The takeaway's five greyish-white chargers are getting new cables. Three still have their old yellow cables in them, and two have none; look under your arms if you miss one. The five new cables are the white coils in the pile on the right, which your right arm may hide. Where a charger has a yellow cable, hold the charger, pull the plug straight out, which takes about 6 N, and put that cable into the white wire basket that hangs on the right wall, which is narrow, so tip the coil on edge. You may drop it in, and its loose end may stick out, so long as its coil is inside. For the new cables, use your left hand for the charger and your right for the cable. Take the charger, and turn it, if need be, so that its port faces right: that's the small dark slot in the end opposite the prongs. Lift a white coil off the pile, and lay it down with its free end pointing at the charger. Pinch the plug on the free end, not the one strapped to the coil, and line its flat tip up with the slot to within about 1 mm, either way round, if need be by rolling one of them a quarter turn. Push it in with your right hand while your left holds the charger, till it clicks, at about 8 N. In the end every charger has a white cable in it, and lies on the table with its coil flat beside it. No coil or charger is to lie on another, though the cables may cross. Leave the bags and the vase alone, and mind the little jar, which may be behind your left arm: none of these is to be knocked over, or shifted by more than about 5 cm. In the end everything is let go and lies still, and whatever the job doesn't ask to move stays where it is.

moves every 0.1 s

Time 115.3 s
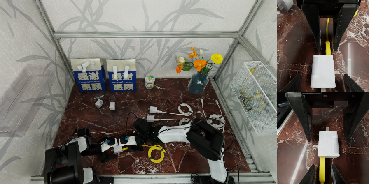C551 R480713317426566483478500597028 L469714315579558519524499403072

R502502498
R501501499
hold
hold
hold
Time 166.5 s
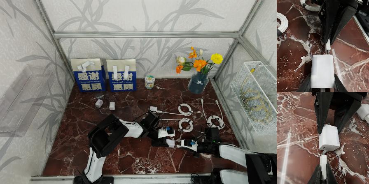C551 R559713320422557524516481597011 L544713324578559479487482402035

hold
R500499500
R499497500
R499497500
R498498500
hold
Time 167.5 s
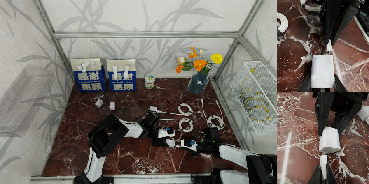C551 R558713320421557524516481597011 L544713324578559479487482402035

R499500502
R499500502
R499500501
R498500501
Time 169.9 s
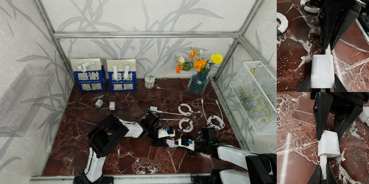C551 R555713321422557525517481597011 L543713324578559479487483402035

R484489490500491508490 L513499489500504498490
R489493493500494505490 L509500493500503498490
R494497497500497503490 L505501496500501499490
R497499499500499501490 L502501498499500499490
R500502501500500499490 L499502500499500500490
R500501500
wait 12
R500501500501500499526 L500502500499500500524
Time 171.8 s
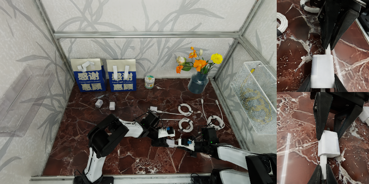C551 R555713321422557525517481597013 L543713324578559479487483402035

R500501500501500499526 L500502500499500500524
R500501500500500499520 L500501500499500500522
L501498501
L501498502
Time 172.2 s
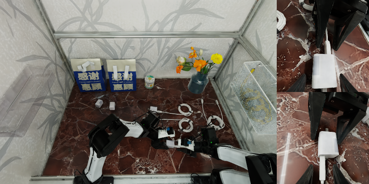C551 R555713321422557525516481597035 L543714323577559478487481403057

L501498502
L501498502
R508489498 L496487503
R515478496 L491475504
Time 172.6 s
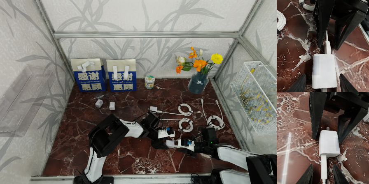C551 R556712321423558525517482597035 L543714323577560478487480403057

R526469505497510499500 L484464506501499499515
R533468510493518499500 L479452509502499498515
R539478516485531498500 L464454523507492496508
R544486524479541497500 L450461533509486496500
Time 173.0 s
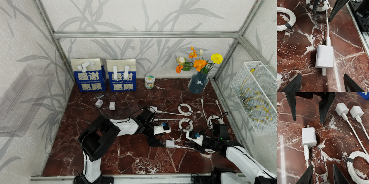C551 R567702327432561540539483591035 L534706327577562483495479402072

R549491532475549496500 L436473541511480497500
R554491539475554496500 L431480544511478499500
R558491542476558496500 L432482545513478499500
R560493543477560496500 L434480546514478499500
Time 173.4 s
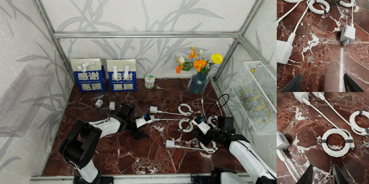C551 R581699339459575552577499563035 L510705340576564507523483404072

R562494543478561496500 L434480546515478499500
R564494544479562497500 L434480547515478499500
R565495543480563497500 L434481548515478500500
R565495541481563498500 L433481549514478500500
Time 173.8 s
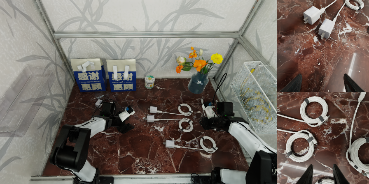C551 R598698354492588547599504510035 L487705354569566532550489414072

R562499537483560498500 L433481549514478501500
R559502532484557498500 L432482550513478501500
R544512518488542498500 L432484552512478502500
R530519506492529498500 L431485555510477502500
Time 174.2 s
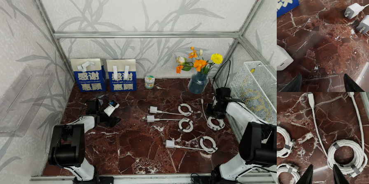C551 R612700365512594532592501461035 L464706367555566550572492431072

R517515496495516498500 L429483557510476502500
R511507497497509498500 L428482558510475502500
R509503498499505497500 L431484555510476502500
R508502499499504497500 L434486552510478502500
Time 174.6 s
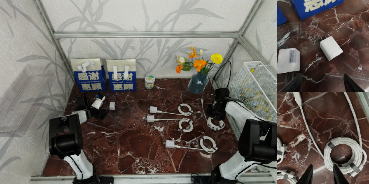C551 R614702365515595528588500453035 L442708381539567563588494453072

R507502499499503498500 L454491541509484502500
R506502500 L471496532509490503500
R505502500 L487491523510496503500
R504501500 L492484519510499502500
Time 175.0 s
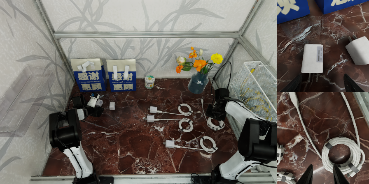C551 R615703364517595527587498451035 L434713387530568567593494464072

R503500501 L495478517511500502500
R501499501 L496477516510501502500
L496478515510501502500
L496479514509501502500
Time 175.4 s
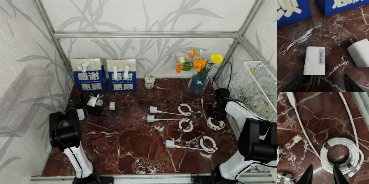C551 R616703364517595526587498451035 L433712388530566569593496464072

L497480513508501502500
L498483509507501502500
L499488505505501501500
L500492502
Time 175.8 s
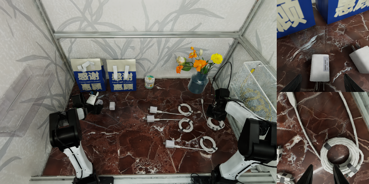C551 R616703364517595526587498451035 L432709391529563572593499464072

L501494500
L501495499
L500496499
L500498499
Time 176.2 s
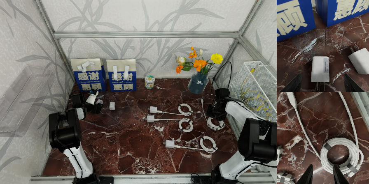C551 R616703364517595527587498451035 L432707391529562573593500463072

L500502498
L501503498
L501503498
L501502498
L500503498
L500502498
L501502498
L501502498
L500502498
L500502499
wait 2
R502511502501499500500 L499513503
R503523503502500501500 L497524506500501499500
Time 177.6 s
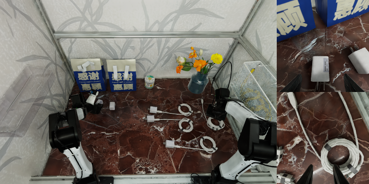C551 R616703365517595528587498451035 L432707391529561573593500463072

R502529502 L497528506
R501531498 L498531504
R499522499 L500520503
R500516501 L501511503
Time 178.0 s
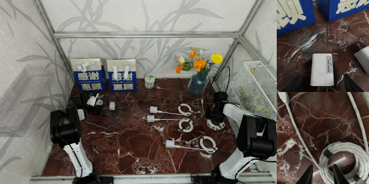C551 R617711365517595528587499450035 L431713392530561573593499463072

R500511500 L501509502
R499509498 L501510501
R499507496 L501511500
R499507494 L501511499
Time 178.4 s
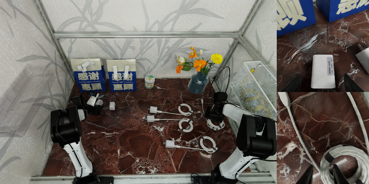C551 R617711367517594529587500450035 L431714393530561573593499463072

R498508494 L501507499
R498508493 L501503500
R499506495
R500503497
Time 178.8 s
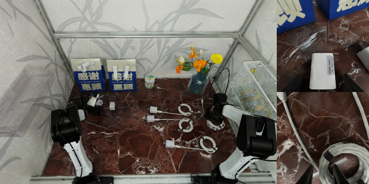C551 R617713365517594528587500450035 L432715393530561573593499463072

hold
hold
hold
R499500500500499500464 L500500500500500500460
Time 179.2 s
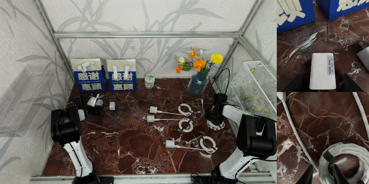C551 R617713365516594528587500451026 L432715392530561573593499463063

R500500500500499500464 L500500500500500500460
R500500500500500500484 L500500500500500500460
R500499500500500500484 L500500500500500500466
R500499500500500500484 L500500500500500500467
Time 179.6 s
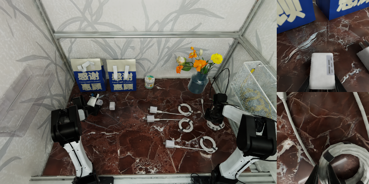C551 R617713365516594528587500451016 L432715392530561573593499462034

L500500500500500500467
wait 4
R500488500
R500476500
R498455503500497500490
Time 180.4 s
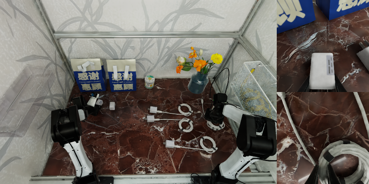C551 R616712364516595526587499451016 L432715393530561573593499462034

R496436509502495499490
R491416514503489499490
R486408512502485499490
R469415496499479500490
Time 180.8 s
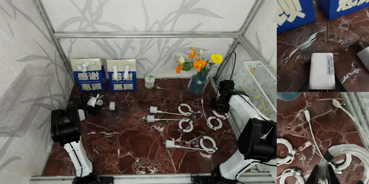C551 R616688372515593533591500459016 L432715393530561573593499462034

R452425481496474500490
R436445459494470500490
R429457448495469499490
R427467442496470499490
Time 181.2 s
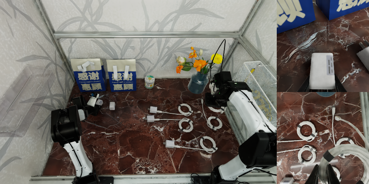C551 R596670364505594534599499488016 L432715393530561573593499462034

R428472441498471499490
R430480442497472499490
R432485444497473499490
R433489445498473499490
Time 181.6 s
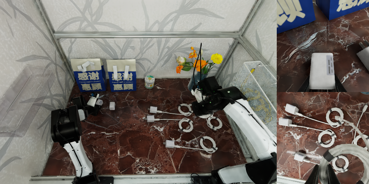C551 R574663349495594533598499519016 L432715393530561573593499462034

R434492446499474499490
R435496446499476500490
R436499449500477499490
R437504451501478499490
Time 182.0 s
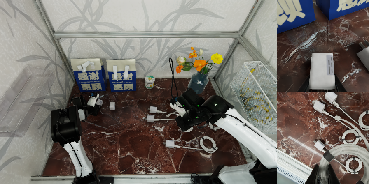C551 R546662328483595527583499556016 L432715393530561573593499462034

R437509454501479499490
R435515457501480500490
R432518460502480501490
R430518460502479502490
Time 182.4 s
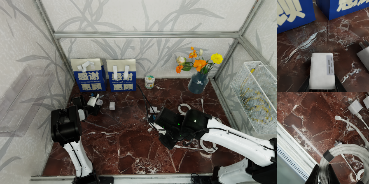C551 R525668311479596519563499578016 L432715393530561573593499462034

R428518460502478503490
R438528465503480504490
R446535469503481506490
R478546481503488506490
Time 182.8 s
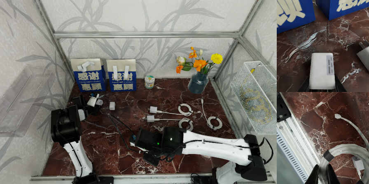C551 R509680298476596514544498590016 L432715393530561573593499462034

R504556491502493505490
R521553499502498505490 L501485499
R523537501502499509490 L501470499
R517523504503499513490 L513464478500508500490
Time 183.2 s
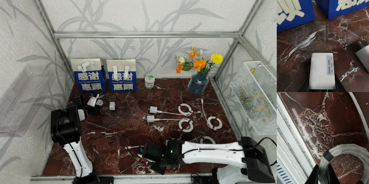C551 R521702295481597512541497591016 L432715391531563572593498462034

R517523505503499512490 L525459460501516501490
R518522504503499510490 L538464440503526501490
R518520503502499508490 L545476427502531500490
R515512502502499508490 L548487421501534499490
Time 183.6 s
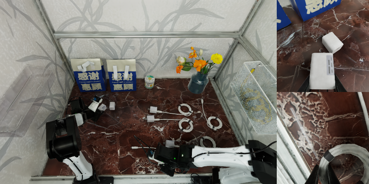C551 R532713295478597513541498591016 L442707373545563563582499443034

R513507503502499508490 L550491419501535499490
R505505502502498507490 L549490420502535498490
R499506502502498506490 L549489421502535498490
R494503502502498505490 L549490422502535497490
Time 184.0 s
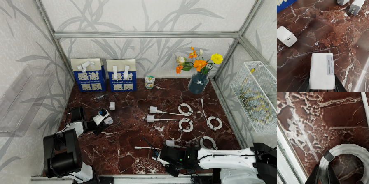C551 R536716296474596513541498591016 L454706350562564546560500420034

R493500502502499504490 L550492421501534497490
R493498502501500503522 L550494419500534496490
R495498502501500503522 L549494419499532496490
R496498501501500502518 L542499428499528496490
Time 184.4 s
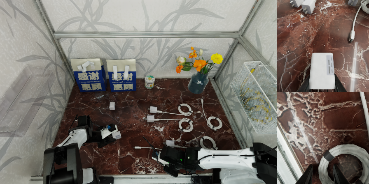C551 R535716296472595514540498591036 L468706328573564524529502404034

R497498501 L536504436498524495490
R498485500 L522511458498515495490
R499472500 L512514476498508496490
R484462512501493509491 L507510490499503496490
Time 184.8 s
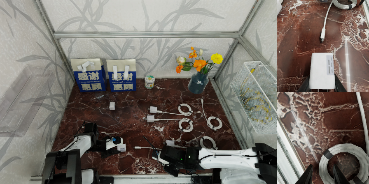C551 R534713296471595514540499592035 L474712315576564510514499401034

R468458524503486517491 L505506496500502496490
R451470538504476526494 L504500499501501496490
R436478543506466534500 L504497498501501496490
R425487544507461539500 L505495496500501496490
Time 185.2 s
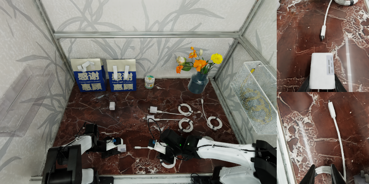C551 R524708309451587508525505597028 L474714316576564510513501401034

R419488541509459543500 L505494495499501496490
R428488527509466537500 L505494494498501496490
R441488515509475530500 L505494494498500496490
R461483503508483521500 L504494494498500496490
